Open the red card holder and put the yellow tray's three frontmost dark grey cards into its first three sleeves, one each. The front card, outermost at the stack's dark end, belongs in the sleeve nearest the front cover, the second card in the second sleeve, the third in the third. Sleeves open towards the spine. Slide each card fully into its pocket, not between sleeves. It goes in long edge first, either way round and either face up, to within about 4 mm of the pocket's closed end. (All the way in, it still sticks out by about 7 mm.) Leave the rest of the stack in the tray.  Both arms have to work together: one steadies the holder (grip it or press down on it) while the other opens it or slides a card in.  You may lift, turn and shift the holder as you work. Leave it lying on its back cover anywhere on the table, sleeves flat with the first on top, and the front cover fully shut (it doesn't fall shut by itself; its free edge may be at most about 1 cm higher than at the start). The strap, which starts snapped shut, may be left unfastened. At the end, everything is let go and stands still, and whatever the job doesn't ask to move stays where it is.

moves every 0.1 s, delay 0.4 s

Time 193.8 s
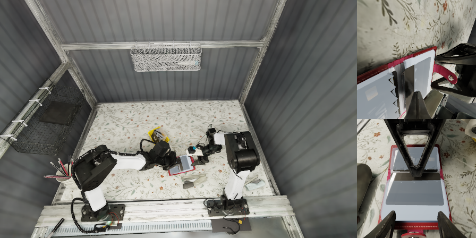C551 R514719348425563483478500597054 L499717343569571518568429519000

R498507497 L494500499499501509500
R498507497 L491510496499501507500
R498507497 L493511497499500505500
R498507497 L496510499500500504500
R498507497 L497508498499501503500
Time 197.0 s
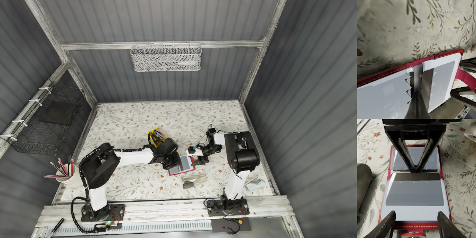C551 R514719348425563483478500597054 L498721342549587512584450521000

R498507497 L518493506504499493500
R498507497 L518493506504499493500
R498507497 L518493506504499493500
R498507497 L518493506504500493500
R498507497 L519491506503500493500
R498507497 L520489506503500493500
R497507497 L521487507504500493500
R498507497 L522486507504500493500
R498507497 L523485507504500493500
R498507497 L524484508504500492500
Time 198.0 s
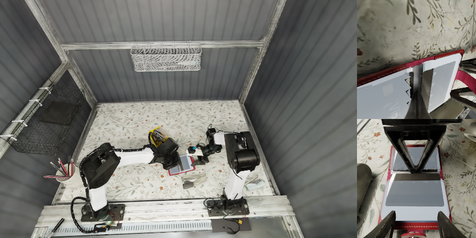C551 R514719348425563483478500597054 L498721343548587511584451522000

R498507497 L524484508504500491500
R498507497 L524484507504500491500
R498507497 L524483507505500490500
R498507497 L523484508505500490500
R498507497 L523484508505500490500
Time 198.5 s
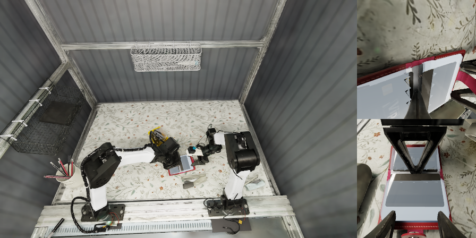C551 R514719348425563483478500597054 L498721343546588511585453523000

R498507497 L523484507505500490500
R498507497 L523484508505500490500
R498507497 L523484508505500490500
R498507497 L516487505505500490500
R498507497 L510490503505500490500
R497507497 L509491503504500490500
R498507497 L504492502505500489500
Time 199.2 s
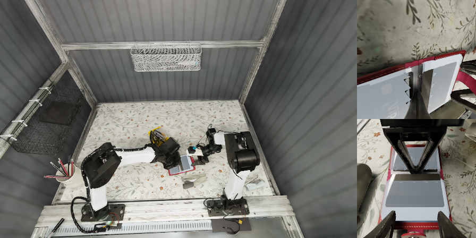C551 R514719348425563483478500597054 L498721343546588511585453523000

R498507497 L500494501504500489500
R498507497 L497495500504501489500
R498507497 L495493500504501485500
R497507497 L493492499504501481500
R498507497 L493492497504501482500
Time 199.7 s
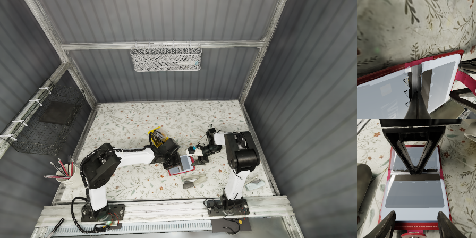C551 R514719348425563483478500597054 L498721343550586514583448522000

R498507497 L493491497504500480500
R498507497 L493490498505500477500
R498507497 L494491499506500474500
R498507497 L495492501506499473500
R498507497 L497493502504499480500
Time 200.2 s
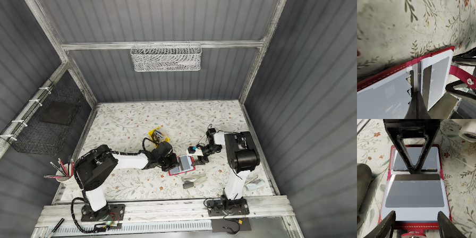C551 R514719348425563483478500597054 L498721342565574517572433517000

R498507497 L500493503503500487500
R497507497 L499493502502500493500
R498507497 L496495501501499496500
R498507497 L494500500
R498507497 L492503499
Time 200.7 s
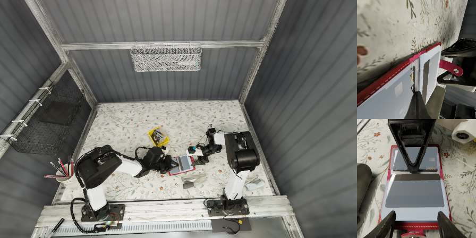C551 R514719348425563483478500597054 L498720342582553521551415513000

R497507497 L492504499
R498507497 L495502500
R498507497 L498500500
R497507497
R498507497
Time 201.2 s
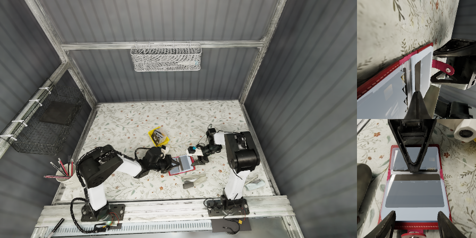C551 R514719348425563483478500597054 L497719342583551522549414513000

R498507497 L502500500
R498507497 L504501501
R498507497 L506501501
R498507496 L508501502
R498507497 L511501503
R498507497 L513500506
R498507497 L515498506
R498507497 L515498506
R498507497 L512500505
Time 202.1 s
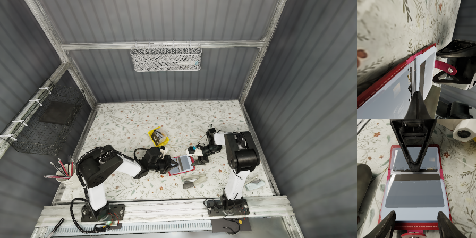C551 R514719348425563483478500597054 L497720342583551522549414514000

R498507497 L512501505
R498507497 L511502505
R498507497 L509504504
R498507497 L508504503500499503500
R498507497 L505505502499499503500
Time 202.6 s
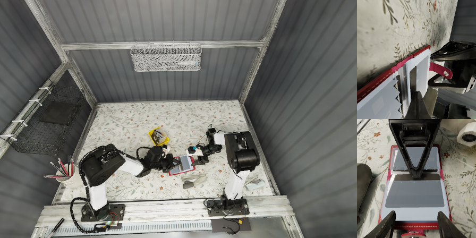C551 R514719348425563483478500597054 L501718343585549522547413512000

R497507497 L504506502499499503500
R498507496 L504505502499499503500
R498507497 L504505502500499503500
R498507497 L503504502
R498507497 L501504501
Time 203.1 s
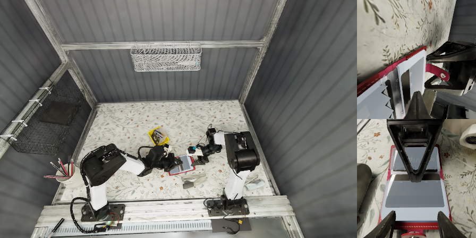C551 R514719348425563483478500597054 L502718344585549521547413512000

R498507497 L500503501
R498507497
R497507497
R498507497
R498507497
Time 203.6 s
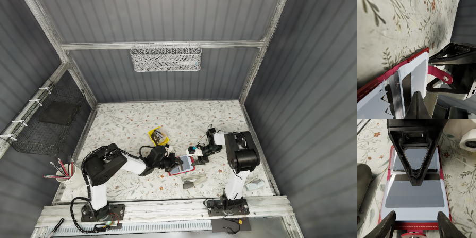C551 R514719348425563483478500597054 L503719344584550522549414513000

R498507497 L497497498
R498507497 L494494496
R497507497 L486495494
R498507497 L480495493
R498507497 L480495493
R498507496 L482497495
R498507497 L484499496
R498507497 L487499495
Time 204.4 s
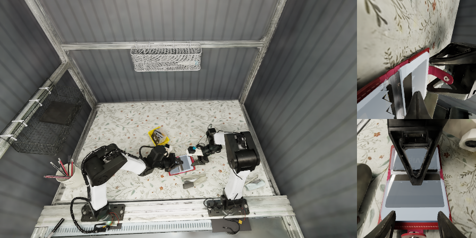C551 R514719348425563483478500597054 L501719343583551522550414513000

R498507497 L489502496
R498507497 L493502496
R498507497 L496499498
R497507497 L498499499
R498507497 L500499499
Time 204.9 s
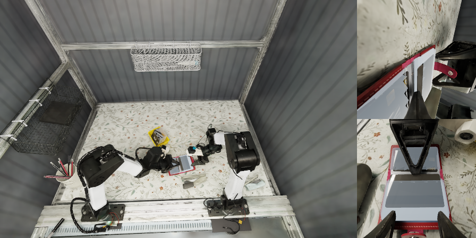C551 R514719348425563483478500597054 L497721342582552522551415513000

R498507497 L501500499
R498507497 L503498500
R498507497 L504498500
R498507497 L504498501
R498507497 L502498501
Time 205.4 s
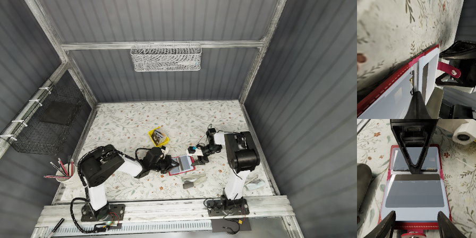C551 R514719348425563483478500597054 L497721342582552523551415513000

R498507497 L501497500
R498507496 L501497500
R497507497 L501497500
R498507497 L501497500
R498507497 L501497500
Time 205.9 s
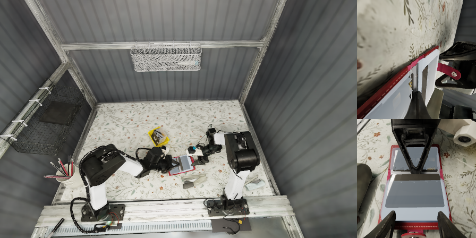C551 R514719348425563483478500597054 L498721343582552523550415513000

R498507497 L501497500
R498507497 L501497500
R498507497 L501498500
R498507497
R498507497 L501498499
R498507497 L500498499
R498507497 L500498499
R498507497
R498507497 L500498499
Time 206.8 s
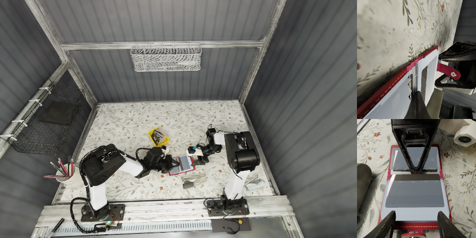C551 R514719348425563483478500597054 L498721343583552523550414513000

R498507497 L501498499
R498507497
R498507497
R498507497 L502498501
R498507497 L505497501
R498507497 L507495502
R498507497 L510494504
R498507497 L513492505
R498507497 L515491506
R498507497 L515490506
R498507497 L517488507
R498507497 L519487508
R498507497 L519487508
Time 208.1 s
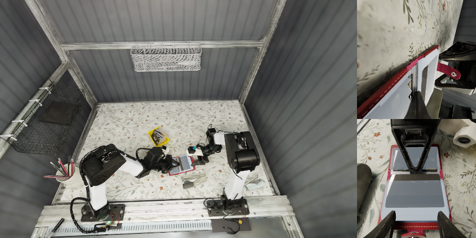C551 R514719348425563483478500597054 L499722343582552522550415514000

R498507496 L519486508503500498500
R497507496 L520486508503500497500
R498507496 L520486507503500497500
R498507497 L519486507504500497500
R498507496 L518486507504499497500
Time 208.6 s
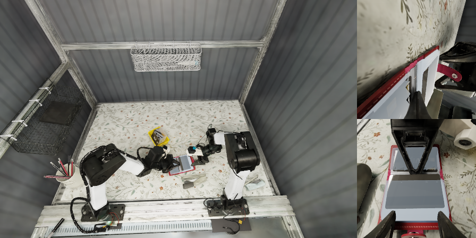C551 R514719348425563483478500597054 L499722343582554521552416515000

R498507496 L518486507504500497500
R498507497 L518486507504500496500
R498507496 L518486507504500496500
R498507496 L518486507504500496500
R498507496 L518486507504500496500
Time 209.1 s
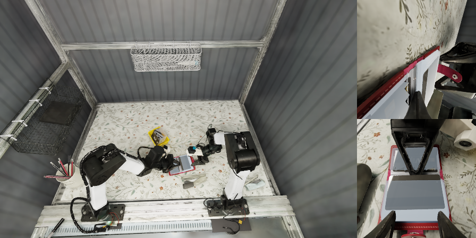C551 R514719348424563483478500597054 L500722343581554521552416516000

R498507496 L518487507502500503500
R498507496 L517488506501500510500
R497507496 L516489506499500516500
R497508496 L514490504499500520500
R497508496 L513491503499500522500
R497508496 L512492503499500522500
R496508496 L511492503501500517500
R496508496 L511492503502500511500
R497508496 L511492503502500505500
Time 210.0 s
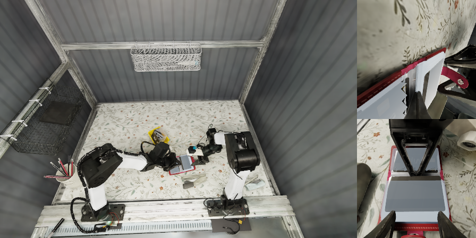C551 R515719348424563483478500598054 L501721344570570515567429520000

R497508496 L512491504503500502500
R496508496 L512491504
R496508496 L512491504
R496508496 L512491504503501498500
R496507496 L512491504502501498500
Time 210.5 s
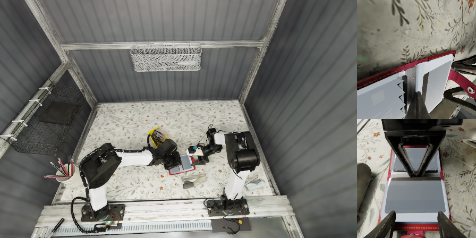C551 R515719348424563483478500598054 L501721344556581514578442522000

R496508496 L512491504502501498500
R496508496 L512491504
R497508496 L506494502503502497500
R496508496 L501497500503503496500
R496508496 L496496499503503493500
R496508496 L491496498504503491500
R500498497 L490493497504502490500
R503488497500500499500 L490490495503502490500
R508486498 L493488497503501492500
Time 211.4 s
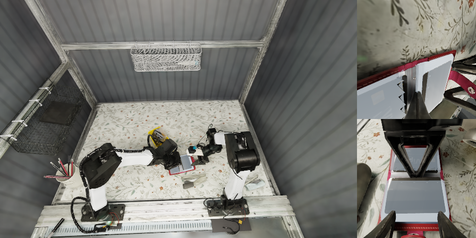C551 R515719348424563483478500598054 L501721344559580514577440520000

R512483499 L498485501503500493500
R509486500 L503486503502500495500
R504489501 L505489504502499497500
R499496499501499503500 L503495503
R497500499500500504500 L502498503
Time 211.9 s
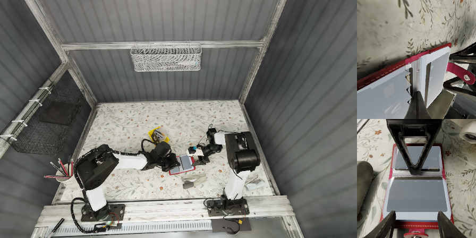C551 R517719347427566482477501597054 L499720342570570515568428515000

R496500499499500504500 L501500503
R496503499499501504500 L499502503499498503500
R495503499499501504500 L499503503499498503500
R495504499500501504500 L499503503499499503500
R495504499500501503500 L499503503499499503500
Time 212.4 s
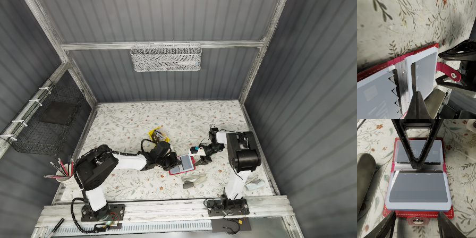C551 R519720348427566482476500597054 L501718343573567517565425514000

R495507499500501503500 L499503503500499503500
R495509499499501503500 L499503502500499504500
R495511499 L498505502499499504500
R496511499 L496506501499499504500
R496510499 L495507499499499504500
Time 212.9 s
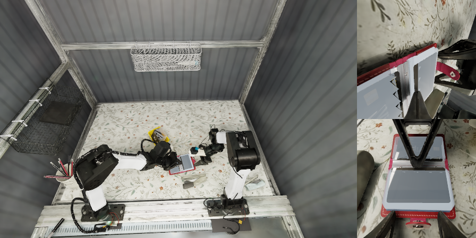C551 R519720348427565482476500597054 L502717343573566517565425514000

R496510498 L495507498499499503500
R497510498 L495506499499499503500
R497510498 L497504499
R497510498 L498502499
R497510498
